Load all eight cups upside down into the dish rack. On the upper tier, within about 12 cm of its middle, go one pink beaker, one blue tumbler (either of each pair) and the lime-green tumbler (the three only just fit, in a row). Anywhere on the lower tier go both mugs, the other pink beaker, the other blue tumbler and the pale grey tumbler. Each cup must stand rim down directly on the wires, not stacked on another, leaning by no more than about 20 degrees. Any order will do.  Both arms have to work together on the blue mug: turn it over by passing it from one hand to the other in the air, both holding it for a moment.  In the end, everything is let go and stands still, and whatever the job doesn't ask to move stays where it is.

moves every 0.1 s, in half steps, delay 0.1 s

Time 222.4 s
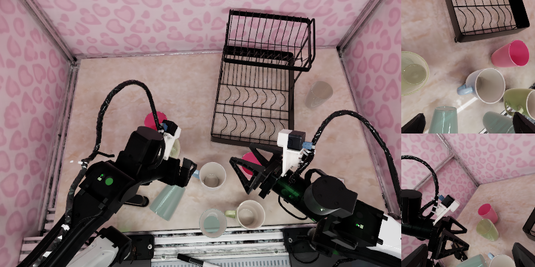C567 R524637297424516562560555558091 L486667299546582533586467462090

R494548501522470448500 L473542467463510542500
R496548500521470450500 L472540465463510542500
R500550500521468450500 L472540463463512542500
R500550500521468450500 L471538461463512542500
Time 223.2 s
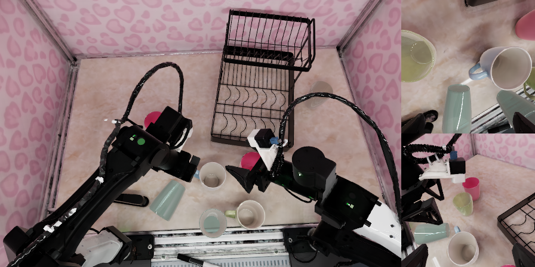C567 R524652300424545546557515581091 L484674298521598506589483459090

R514548504520462456500 L464546458463514533500
R514542504518466461500 L464546458466514529500
R514538502515470468500 L467540459471512527500
R512530501514474475500 L472536463474510523500
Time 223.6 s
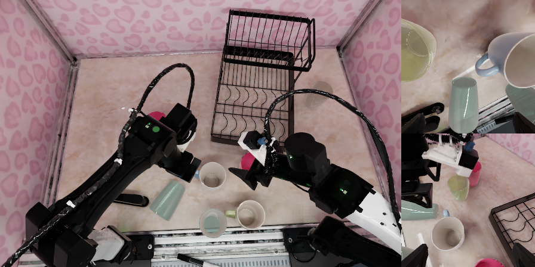C567 R525659302427557538545499589091 L482680297511599494588487454090

R512522501509478479500 L472532465476508519500
R509518500509482482500 L475530466476506519500
R509516500508484485500 L475530466476506519500
R510518502506486486500 L474530464476504519500
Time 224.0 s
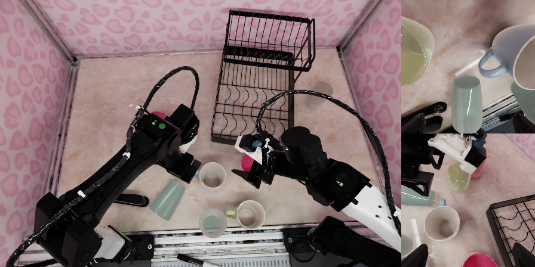C567 R526662302429562534537491593091 L482683297508599490587488452090

R511518503506486486500 L474530464476504519500
R508514503505488488500 L476524463480504517500
R506508499503492492500 L476518463482502516500
R504504498503494496500 L476514463481502515500
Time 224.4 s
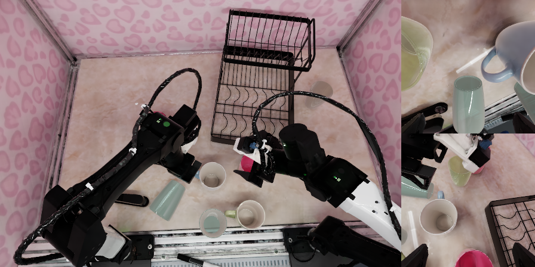C567 R527664303431565532531487594091 L482685297506599488587489451090

L476514463481502515500
L476514463481502515500
L476514463482502514500
L478510466484500513500
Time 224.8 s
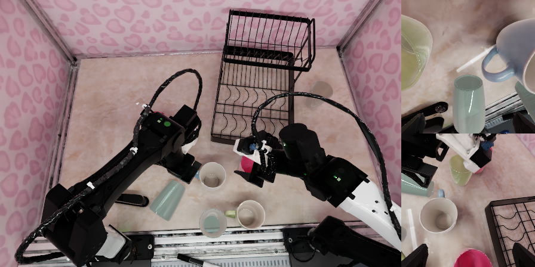C567 R527664303431565532530486594091 L481686296504599486587489451090

L482508471488500511500
L486506478490500507500
L491504487494500505500
L495502496
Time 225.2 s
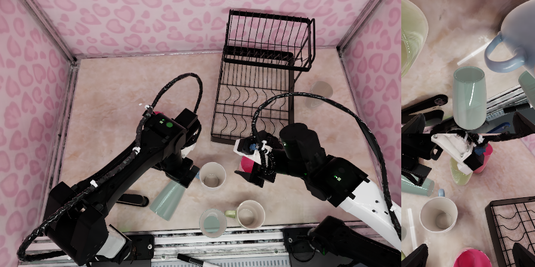C567 R528664303431565531530486594091 L479687292499598480587490451090

hold
hold
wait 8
L503524496
L503548489499498498500
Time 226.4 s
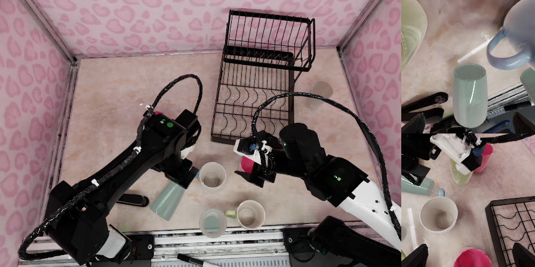C567 R528664303431565531530486594091 L479687292499598480587491451090

L502574483
L503578485
L508558494
L512550501504498495500
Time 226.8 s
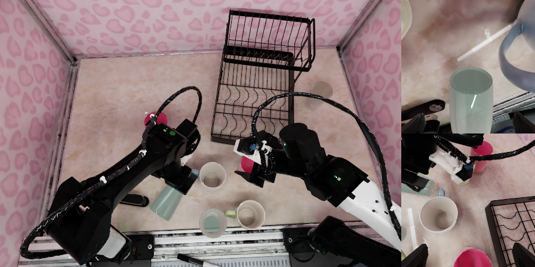C567 R528664303431565531530486594091 L477698288497597477587491451090

L512544501504498495500
L508542498
L506538495
L506532495
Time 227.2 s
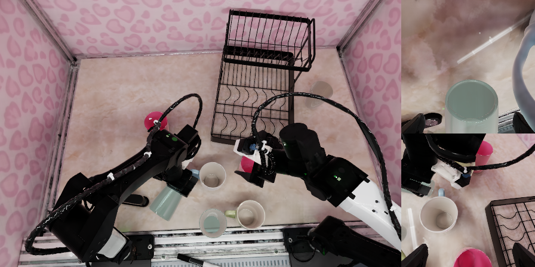C567 R528664303431565531530486594091 L478703288498598479587491451090

L504528495
L503524494
L503524494
L503524494
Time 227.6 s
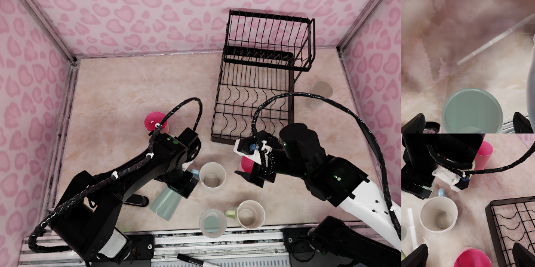C567 R528664303431565531530486594091 L478707288498598480587491451090

L503524492
L503520492
L503514492
L503510494
